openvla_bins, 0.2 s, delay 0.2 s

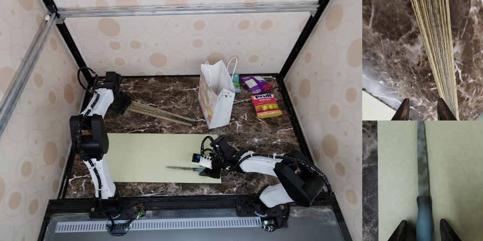R 95 225 999, -59 38 71, 13 -83 55, 41. L -274 -61 1083, 10 24 97, 54 -83 15, 32. Camera 985, 0 -53 -85

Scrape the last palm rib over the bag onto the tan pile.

157 101 123 133 155 169 112 125 146 103 152 117 170 137
